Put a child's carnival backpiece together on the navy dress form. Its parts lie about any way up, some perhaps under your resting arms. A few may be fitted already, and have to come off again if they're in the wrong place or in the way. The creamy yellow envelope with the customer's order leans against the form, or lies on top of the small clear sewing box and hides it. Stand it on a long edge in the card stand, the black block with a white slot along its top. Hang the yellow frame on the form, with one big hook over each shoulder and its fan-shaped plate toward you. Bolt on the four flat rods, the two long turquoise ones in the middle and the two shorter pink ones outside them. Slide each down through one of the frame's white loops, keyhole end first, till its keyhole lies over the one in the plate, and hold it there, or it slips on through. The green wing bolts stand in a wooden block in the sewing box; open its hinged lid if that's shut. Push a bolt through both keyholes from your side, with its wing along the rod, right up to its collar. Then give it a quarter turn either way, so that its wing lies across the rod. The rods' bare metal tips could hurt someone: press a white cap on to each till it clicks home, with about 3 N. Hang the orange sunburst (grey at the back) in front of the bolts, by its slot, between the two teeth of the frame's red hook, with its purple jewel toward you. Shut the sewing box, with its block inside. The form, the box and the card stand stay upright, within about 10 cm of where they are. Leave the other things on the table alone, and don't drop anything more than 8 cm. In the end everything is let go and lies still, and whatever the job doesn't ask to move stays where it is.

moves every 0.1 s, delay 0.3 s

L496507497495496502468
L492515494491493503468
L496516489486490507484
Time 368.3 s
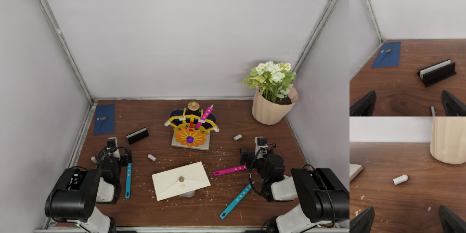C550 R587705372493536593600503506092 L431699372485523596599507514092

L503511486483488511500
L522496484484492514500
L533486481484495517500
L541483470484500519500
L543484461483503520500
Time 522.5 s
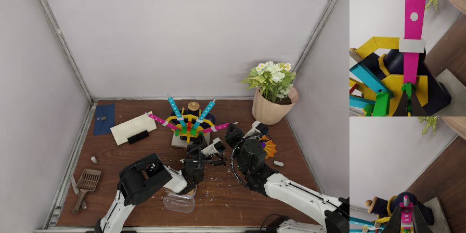C550 R557664374493514599558581492017 L528684378517497598564576491006

L499500502489504434495
L499500502489504431495
L499500502490504434495
L499500502490504436495
L499501502492503449495
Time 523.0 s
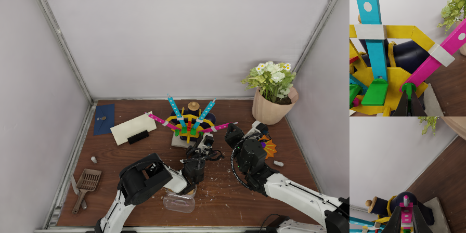C550 R557664374493514599558581492017 L528685378517496598596522484006

L499501502494503460495
L499501502497502475495
L500501502498502485495
L500501502499501492495
L500501502499501496495
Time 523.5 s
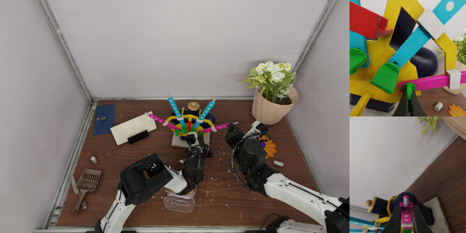C550 R557664375493514599558581492017 L528685378516495599589457483006

L500501502
L500501502
L500501502
L500501502
L500501502
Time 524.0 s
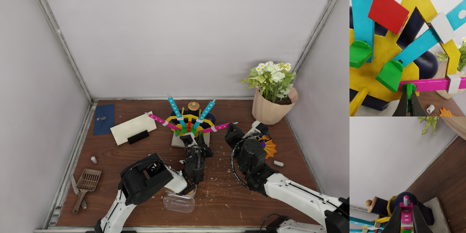C550 R557664375493514599558581492017 L528685378516495599583447484006

L500501502
R500500501500500501517 L500501502500501501514
R500500500500500501517 L500501502500501502514
R500500500500500501514 L500501502500501502511
L501502499
R502501500 L502502497
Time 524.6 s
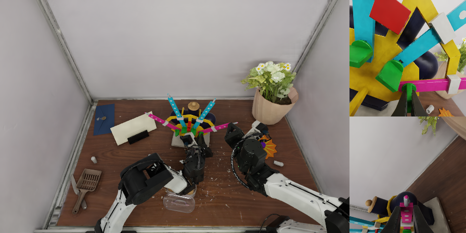C550 R557664375493514599558581493026 L528684378516495599583447484013

R502501500 L502503497
R502501500 L501502497
L501502497
R504504497498503499500 L498501495500499500500
R506507493497504498500 L494499492501498499500
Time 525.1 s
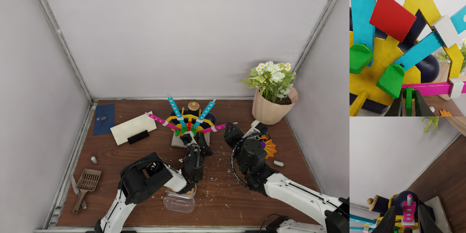C550 R556664374492514599558581493033 L527684379516494598583447483019

R508507482496504498500 L491500481501497499500
R508508471496503498500 L490499471501497498500
R507521465489501502508 L485505466497497502521
R509537465482501505508 L479509467494497505521
R524553486471507509500 L455508482490494509511
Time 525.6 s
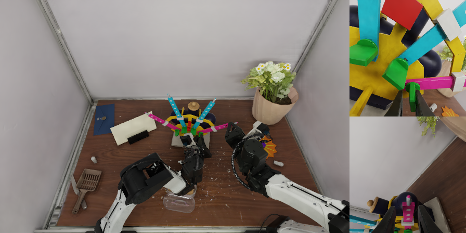C550 R558662372494513599557582492033 L527687376517496598585450483019

R539564504463512511500 L437510495486491512500
R554568514457518512500 L422513504483489514500
R557564513456519514500 L413516511481487514500
R555561500455518517500 L412521508479487514500
R555561490455518518500 L414524502477488513500
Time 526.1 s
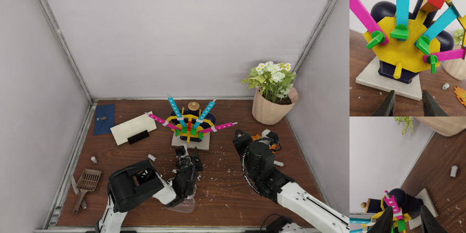C550 R567669368501533595545584470040 L514694366514510598592461491039

R553557476455518520500 L415525495475488511500
R550553467455519522500 L415524491474488510500
R545546457457519524500 L415522484474487508500
R541541450458520525500 L415522479473487506500
R541537451464520525500 L417519473474486504500
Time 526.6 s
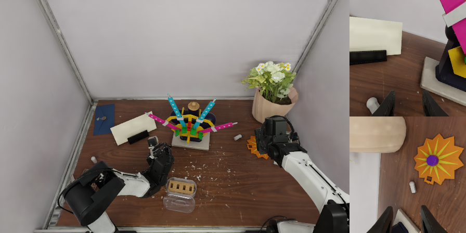C550 R595684373516574566512565425040 L478698371492535593596478517039

R541534457469520524500 L418516470474485502500
R530539466476516519500 L422512466476484501500
R517543475482511515500 L424508465477484500500
R499537478486505511500 L426498474484484498500
R491529481489501508500 L427488483491483498500
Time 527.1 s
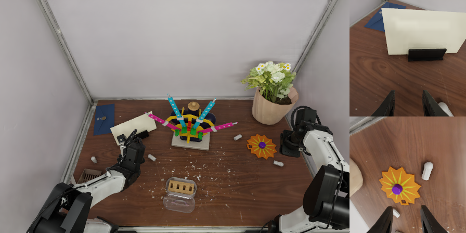C550 R617694365509594532475533409040 L447702367473557578591489540039

R490520483492500506500 L439494494496486498500
R491516484493500505500 L451502502498489499500
R492514486493500504500 L471509504498494500500
R493513486493500504500 L484508505499497501500
R493513485493500504500 L493497507503499501500
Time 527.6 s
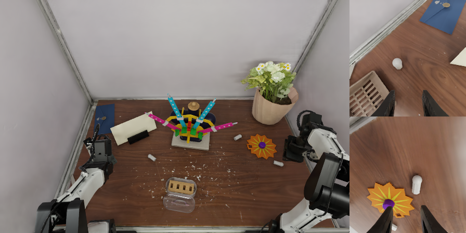C550 R623703361502598521464520409040 L412704356456573553576498565039

R493513485493500504500 L494492508505499502500
R494512486493500504500 L494491506504498502500
R495508489495501503500 L495492505504498502500
R497504493497500502500 L495492505504498502500
R498501496 L495492505504498502500
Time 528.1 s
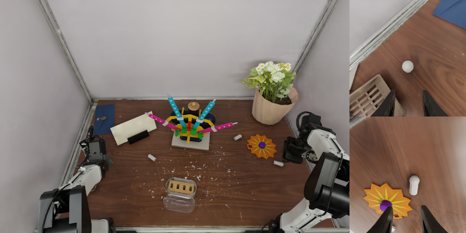C550 R622705360501598519464518408040 L408709356456576548574500567039

L495493504503498501500
L495494502502498501500
L496495502
L498495502
L498496501
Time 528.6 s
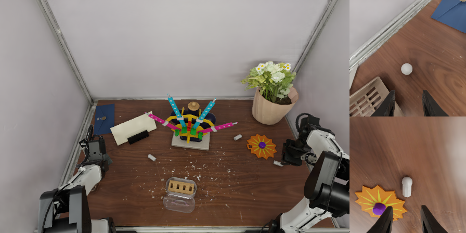C550 R621707358498599515464513408040 L408708357456575549574499567039

L499497500
hold
hold
hold
hold
